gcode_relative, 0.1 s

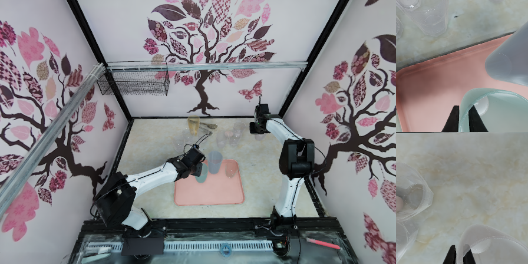R 506 -306 131, 48 -11 -87, -8 -99 8, 9. L 275 69 110, 50 -22 -84, -30 -95 8, 11. Camera -138 47 896, 64 0 -77, -1 -100 -1

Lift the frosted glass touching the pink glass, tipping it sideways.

T1 G91 G1 X0.0 Y0.0 Z0.0 A0.0 B0.0 C0.0 S3.1
T2 G91 G1 X0.0 Y0.0 Z0.0 A0.0 B0.0 C0.0 S8.2
